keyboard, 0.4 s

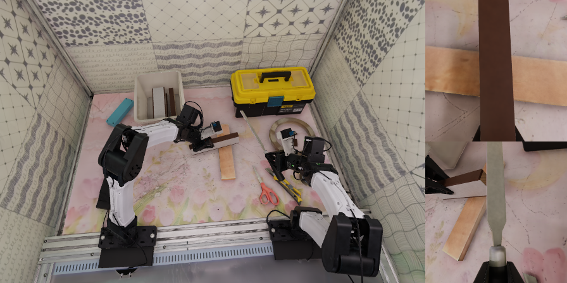R 223 800 425, -59 59 55, 81 39 44, 18. L -8 864 517, 63 76 14, 22 0 -98, 22. Camera 920, 0 85 52, 100 0 0

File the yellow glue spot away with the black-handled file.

R> a19 f21 s9 k11 e3 j12 x18 L> x22
